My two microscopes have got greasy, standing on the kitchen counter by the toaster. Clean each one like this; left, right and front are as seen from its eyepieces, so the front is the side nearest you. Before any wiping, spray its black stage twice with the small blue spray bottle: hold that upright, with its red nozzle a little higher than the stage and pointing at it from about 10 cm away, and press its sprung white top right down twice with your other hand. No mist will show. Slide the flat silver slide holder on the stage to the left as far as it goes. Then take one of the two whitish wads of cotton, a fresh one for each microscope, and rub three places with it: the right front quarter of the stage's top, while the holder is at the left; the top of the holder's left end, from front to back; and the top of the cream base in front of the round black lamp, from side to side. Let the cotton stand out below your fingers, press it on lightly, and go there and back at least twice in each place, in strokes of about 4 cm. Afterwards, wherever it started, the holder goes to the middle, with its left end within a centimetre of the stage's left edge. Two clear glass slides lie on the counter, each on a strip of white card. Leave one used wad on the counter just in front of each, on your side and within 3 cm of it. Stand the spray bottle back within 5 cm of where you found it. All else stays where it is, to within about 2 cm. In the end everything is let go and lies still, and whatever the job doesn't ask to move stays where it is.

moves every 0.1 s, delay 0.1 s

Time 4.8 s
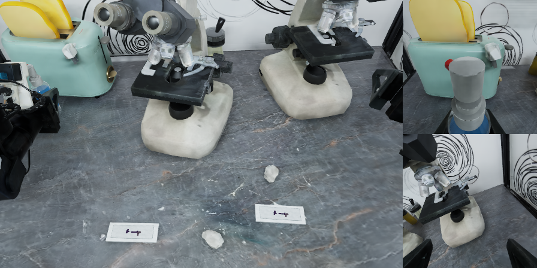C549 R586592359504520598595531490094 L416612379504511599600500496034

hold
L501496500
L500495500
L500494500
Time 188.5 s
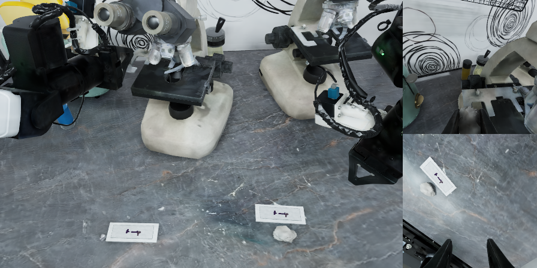C549 R561607321488599510568501573045 L462589381542523588591486460022

L505504520
L505505520
L505505518
L503505513
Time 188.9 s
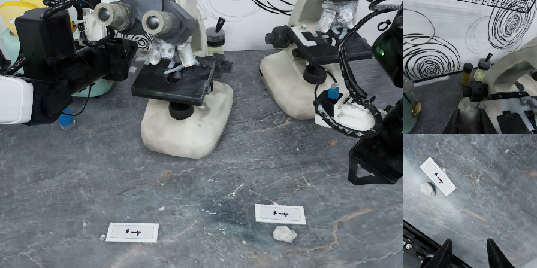C549 R561607321488599510568501573045 L464588387542523588591486460022

L501505506
L500506501
L499494499
L499483499
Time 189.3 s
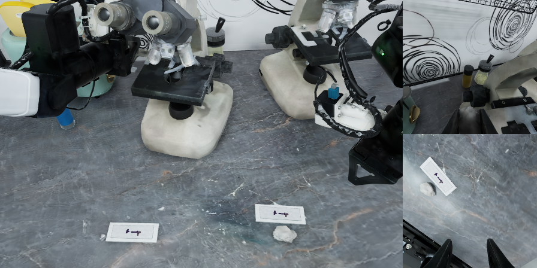C549 R561607321488599510568501573045 L465589390542523588591486460022

L499483499
L499486497
L498492495
L498493494
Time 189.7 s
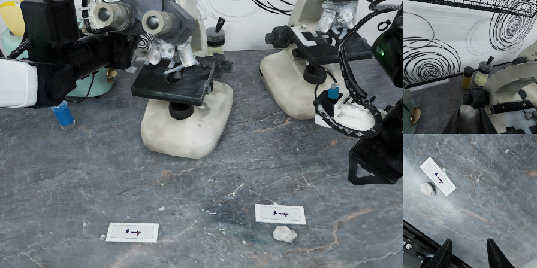C549 R561607321488599510568501573045 L465586391542525587591486460022

L498491495
L498490495
L498491496
L499495497
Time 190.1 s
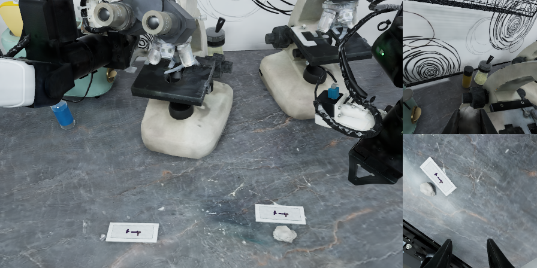C549 R561607321488599510568501573045 L465585390542525587591486460022

hold
L500504500
L500505500
L500504500
L500504500
L500504500
L500504500
L500504500
L500504500
L500504500
L500508500
L500512500
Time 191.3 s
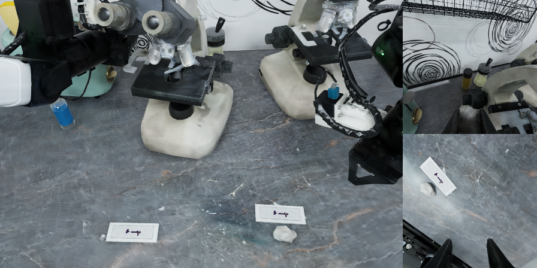C549 R561607321488599510568501573045 L464583390542524587591486460022

L500514500
L500509502
L501508503
L501508503
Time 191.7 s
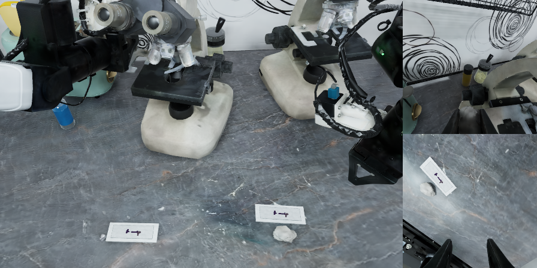C549 R561607321488599510568501573045 L464586389542526587591486461022

L500511503
L501512503
L501509503
L500505503
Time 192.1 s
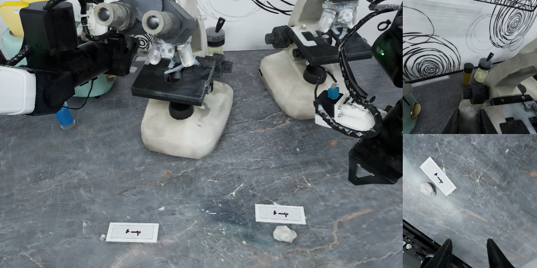C549 R561607321488599510568501573045 L464589389542526587591486460022

L500504503
L500505502
L500505503
L500505503
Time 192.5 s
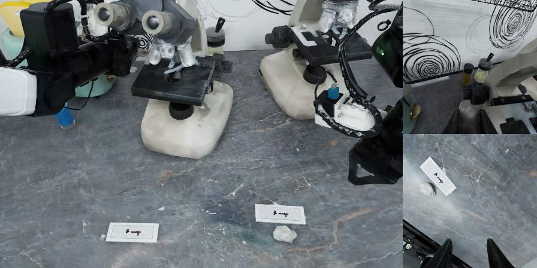C549 R561607321488599510568501573045 L464589389542525587591486460022

L500504502
L500504501
L500504500
L500504500
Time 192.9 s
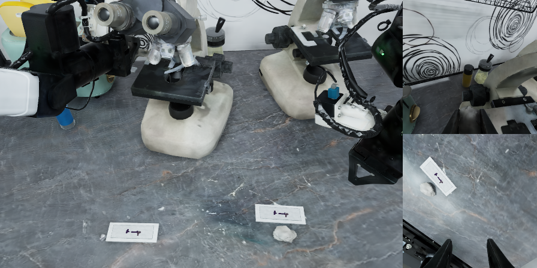C549 R561607321488599510568501573045 L464589390542523588591486460022

L500504500
L500504500
L500504499
L499504499
L500504499
L500504499
L499503499
L498504492
L496505485
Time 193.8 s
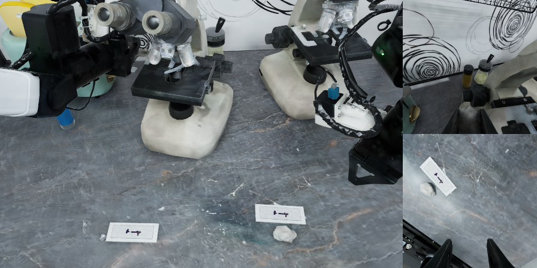C549 R561607321488599510568501573045 L465589390542523588591486460022

L494504478
L493505473497500501500
L493505473497500501500
L493505474497500501500
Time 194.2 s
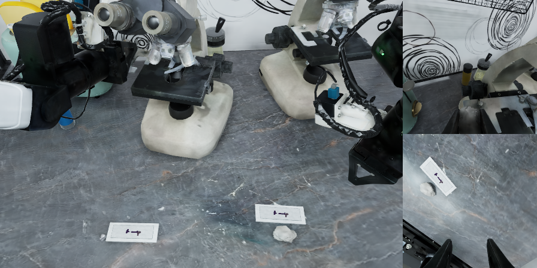C549 R561607321488599510568501573045 L463589384542521588591486460022

L495504481497500501500
L497504488497500501500
L501504501497500501500
L503504510497500501500
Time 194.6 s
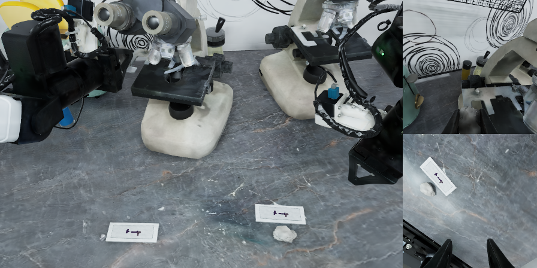C549 R561607321488599510568501573045 L462589380542521588591486460022

L505503517497500501500
L506503523497500501500
L506504523496500501500
L506504522496500501500
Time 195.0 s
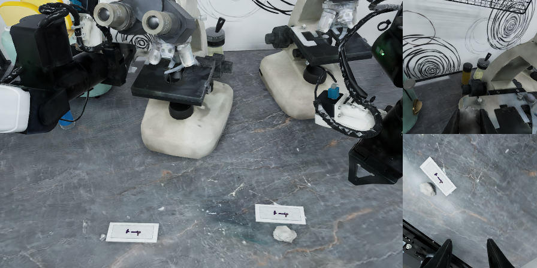C549 R561607321488599510568501573045 L463589385542521588591486460022

L504504515496500501500
L502504508497500501500
L498504495497500501500
L496504487497500501500
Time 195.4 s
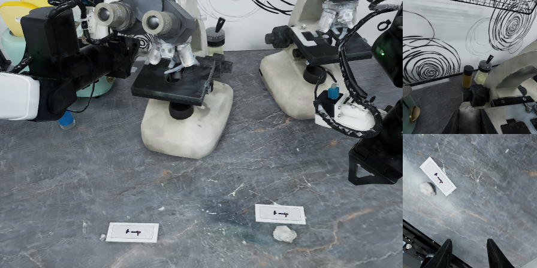C549 R561607321488599510568501573045 L464589389542522588591486460022

L495505480497500501500
L493505474497499501500
L493505473496499501500
L493504474496500501500
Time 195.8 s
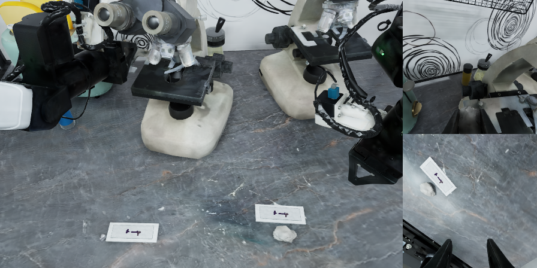C549 R561607321488599510568501573045 L463589384542521588591486460022

L496505481496500501500
L498504488497500501500
L501504501497500501500
L504504509497500501500
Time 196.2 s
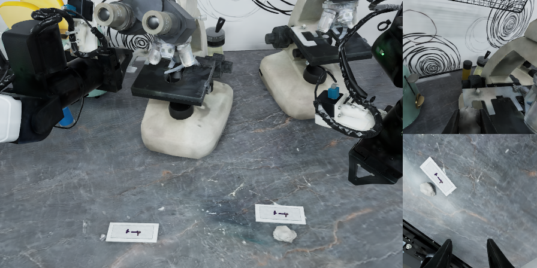C549 R561607321488599510568501573045 L462589380542521588591486460022

L505503516497500501500
L507503522497500501500
L507504523497500501500
L507504523497500501500
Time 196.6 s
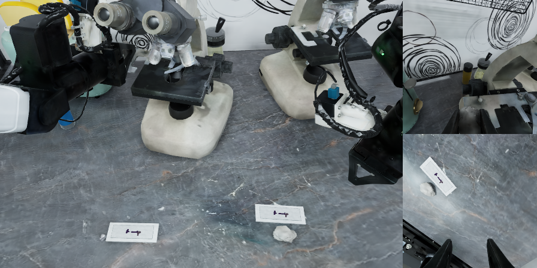C549 R561607321488599510568501573045 L463589386542521588591486460022

L505504515497500501500
L503504508496500501500
L499504495496500501500
L497504487496500501500
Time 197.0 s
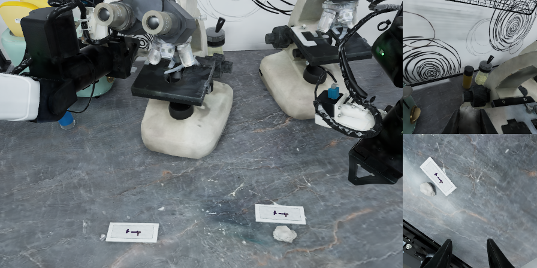C549 R561607321488599510568501573045 L464589389542521588591486460022

L495505480496500501500
L494505473496500501500
L493505472496500502500
L494505474497500501500
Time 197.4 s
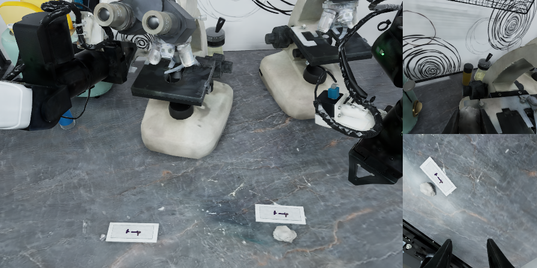C549 R561607321488599510568501573045 L463589383542521588591486460022

L496504481497500501500
L498504488497500501500
L499504493497500501500
L500492494497500501500
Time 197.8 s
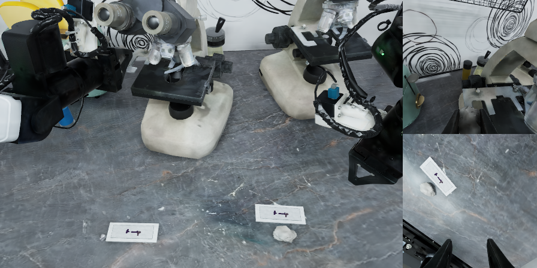C549 R561607321488599510568501573045 L462589380542521588591486460022

L500480494497500501500
L500481495
L501481499
L502481501
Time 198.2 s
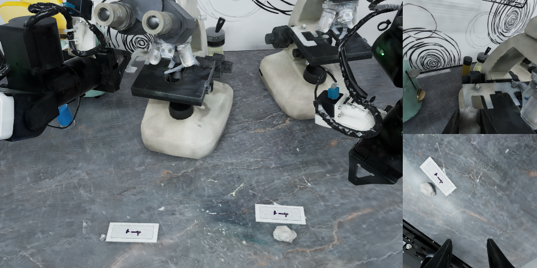C549 R561607321488599510568501573045 L461589378541527587591486461022

L502480501503500499500
L502480501504500499500
L502480501504500499500
L502481501504501499500
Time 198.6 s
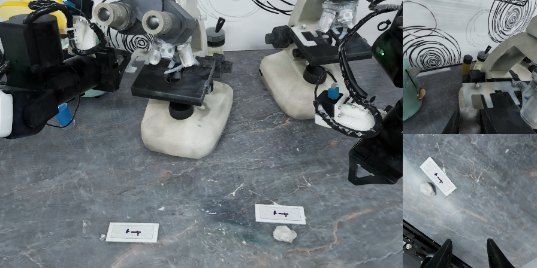C549 R561607321488599510568501573045 L461589378541528587591485462022

L501481502505501499500
L501482502505500499500
L501485502505500499500
L500491502504500499500
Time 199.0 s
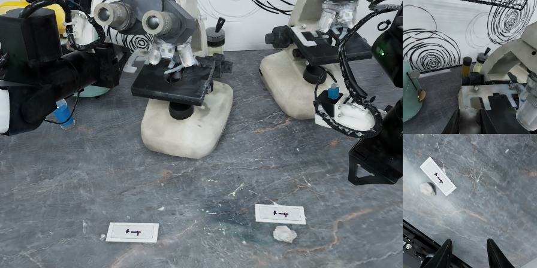C549 R561607321488599510568501573045 L462586378541527587591486461022

L500495502
L500496502
L500498501
hold
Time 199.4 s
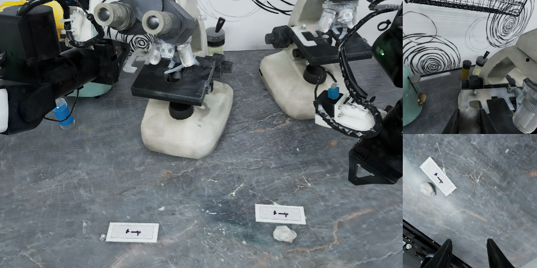C549 R561607321488599510568501573045 L462584379541525588591486461022

hold
L500502500
L500503500
L500504500
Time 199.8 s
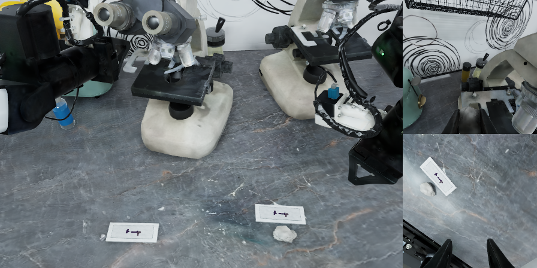C549 R561607321488599510568501573045 L462583379541523588591486461022

L500504500
L500503500
L500504500
L494502486499499501500
L488500472500498501500
L484500464500497501500
L483499459503495502500
L484503459503493503500
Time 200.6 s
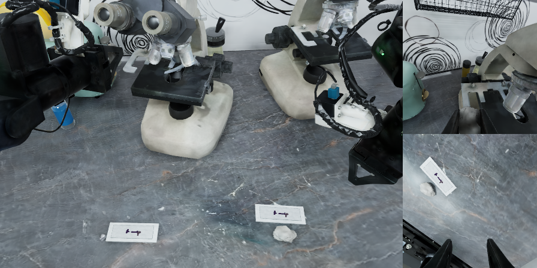C549 R561607321488599510568501573045 L458581370540521589592487462022

L484510457503491504500
L489508471502493503500
L500510476504491503500
L511516477505488504500
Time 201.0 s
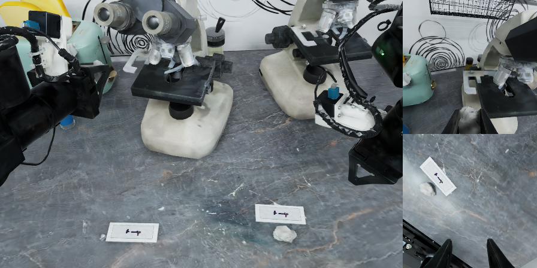C549 R561607321488599510568501573045 L456582358533518593594491468022

L518523471505487505500
L517523476507485504500
L513517485509482503500
L514519491510482502500
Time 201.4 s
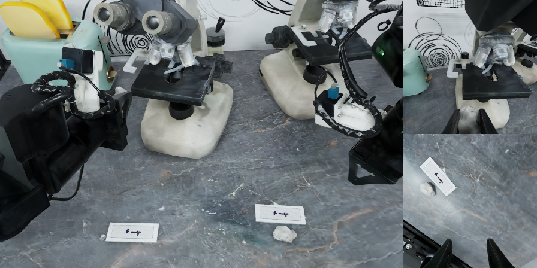C549 R561607321488599510568501573045 L467590349529517594596496471022

L505514496507485501500
L501517498506487500500
L501519499506489499500
L508532497505491499500
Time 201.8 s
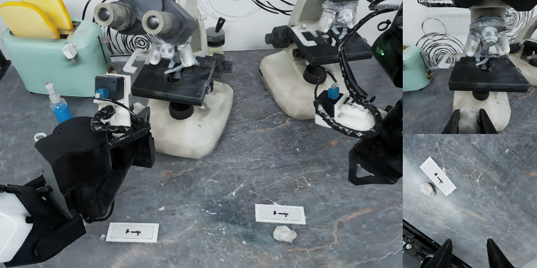C549 R561607321488599510568501573045 L473596347519512598598500481022

L506527495503494500500
L502522503503495499500
L501519511504496497500
L505528515503497498500
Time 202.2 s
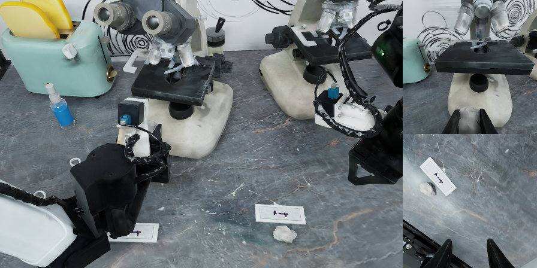C549 R561607321488599510568501573045 L477607347515511598599502485022

L505524523
L501508529503498497500
L499497530504499496500
L500498519503501498500
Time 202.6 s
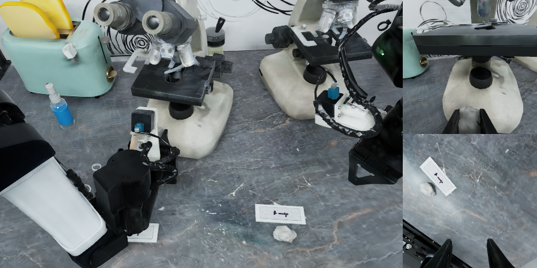C549 R561607321488599510568501573045 L477614355511509599599501489022

L501505514
L501509512
L500508515
L500508514
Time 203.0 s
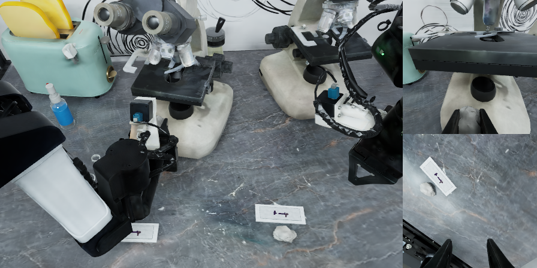C549 R561607321488599510568501573045 L477614358512507599599500488022

L500508512
L500509510498501502500
L499510510497501502500
L499511510497501503500
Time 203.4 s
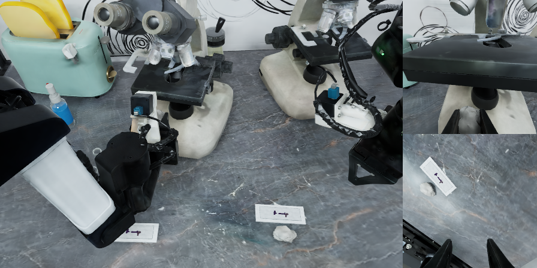C549 R561607321488599510568501573045 L478613362512506599599499488022

L499512508497501503500
L499514505496500503500
L499515503496500504500
L499513502496500504500
